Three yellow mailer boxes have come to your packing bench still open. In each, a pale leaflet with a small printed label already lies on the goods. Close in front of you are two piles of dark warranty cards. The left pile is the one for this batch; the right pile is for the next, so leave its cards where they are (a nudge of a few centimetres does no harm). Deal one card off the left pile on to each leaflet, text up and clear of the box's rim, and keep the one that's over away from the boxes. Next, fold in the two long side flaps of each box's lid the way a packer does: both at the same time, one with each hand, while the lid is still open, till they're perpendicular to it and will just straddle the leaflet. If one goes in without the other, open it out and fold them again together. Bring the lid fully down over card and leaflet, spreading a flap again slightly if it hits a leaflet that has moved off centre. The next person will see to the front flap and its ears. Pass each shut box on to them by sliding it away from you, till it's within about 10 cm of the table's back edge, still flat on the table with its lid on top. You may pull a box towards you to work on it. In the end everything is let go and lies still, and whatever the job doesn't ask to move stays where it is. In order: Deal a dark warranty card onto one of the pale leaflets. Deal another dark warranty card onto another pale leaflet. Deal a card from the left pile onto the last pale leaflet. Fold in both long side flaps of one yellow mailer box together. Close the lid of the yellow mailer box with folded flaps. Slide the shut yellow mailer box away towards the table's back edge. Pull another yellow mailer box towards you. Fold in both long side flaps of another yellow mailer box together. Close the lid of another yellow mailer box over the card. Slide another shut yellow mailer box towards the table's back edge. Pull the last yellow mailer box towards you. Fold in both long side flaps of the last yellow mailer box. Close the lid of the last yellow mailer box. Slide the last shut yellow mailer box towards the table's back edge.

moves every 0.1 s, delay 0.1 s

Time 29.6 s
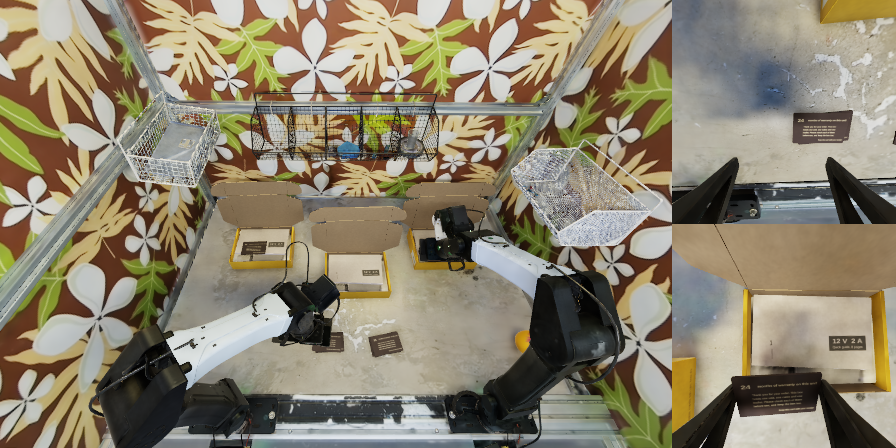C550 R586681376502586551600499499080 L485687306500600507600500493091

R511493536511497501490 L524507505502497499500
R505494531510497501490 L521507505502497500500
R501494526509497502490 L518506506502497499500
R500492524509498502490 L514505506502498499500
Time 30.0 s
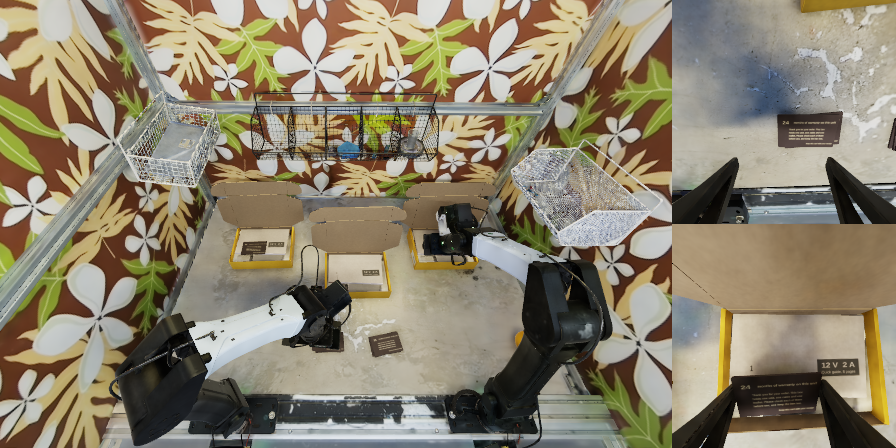C550 R588686380501586552600499501080 L490690305500600506600501494091

R500490522509498501490 L512505507502498499500
R501490521509499501490 L511505506
R501490520509499501490 L510505505
R501490519508499501490 L509506504
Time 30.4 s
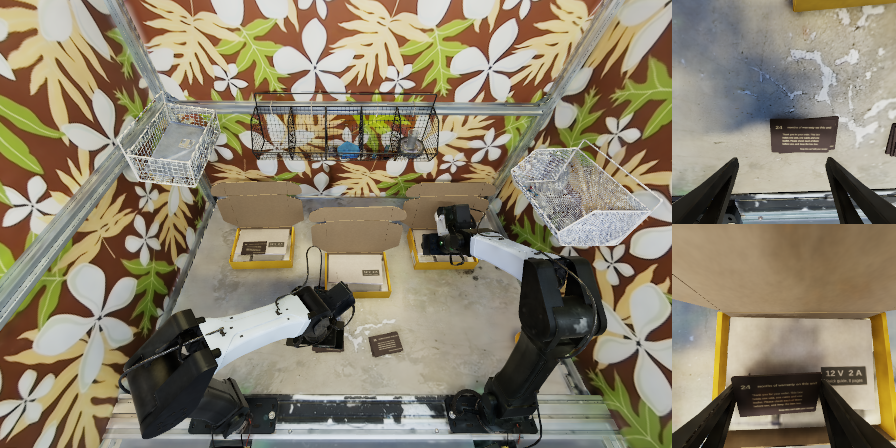C550 R588686381501585553600499501080 L491692306501600507600500495091

R501490518508499501490 L509507504
R501490518508499501490 L507507503
R501490518508499501490 L505505502
R501490518507499501490 L504504502
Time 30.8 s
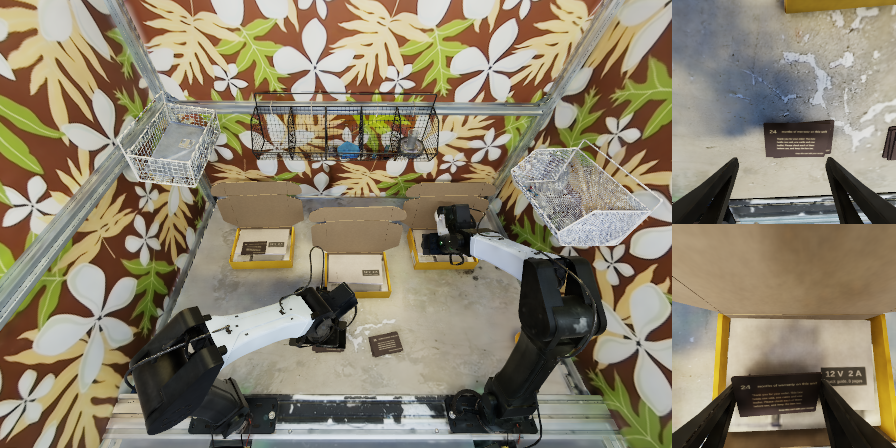C550 R588686382501584554600499501080 L493693306501600507600499495091

R500491516507499501514 L503503501
R500490514506499501514 L502503501
R501490514506499501510 L502503501
R500488509505499501500 L502502501
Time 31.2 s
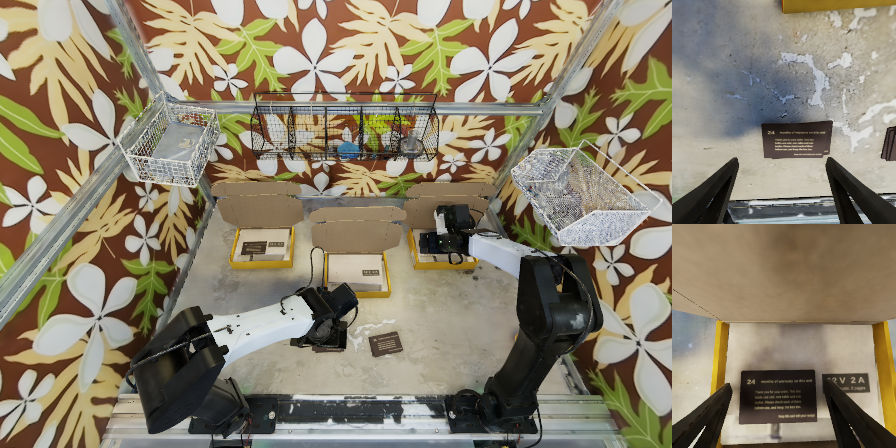C550 R588686385500583556600499501092 L493694306501600507600499495091

R500489506504499501500 L501501502
R499493501 L501499503
R499495499 L501499503
R500496498 L501499502
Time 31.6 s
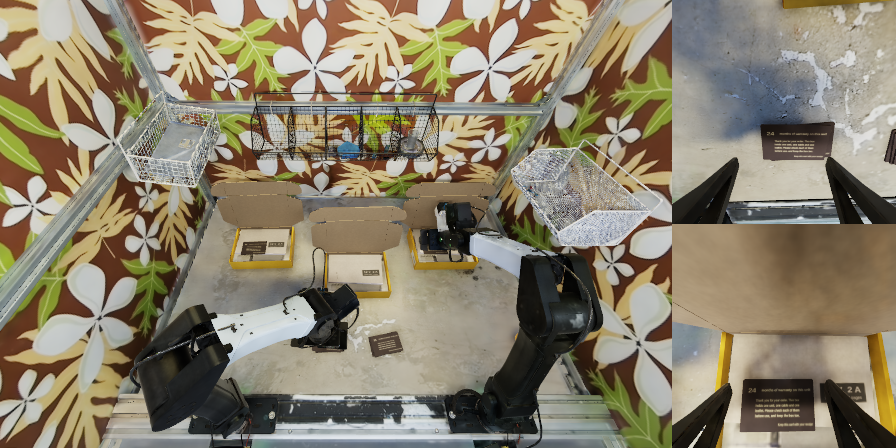C550 R588685386499581558600500502092 L493694306500600507600500495091

R500496498 L501499502
R500496498 L501498501
R500496498
R500496498
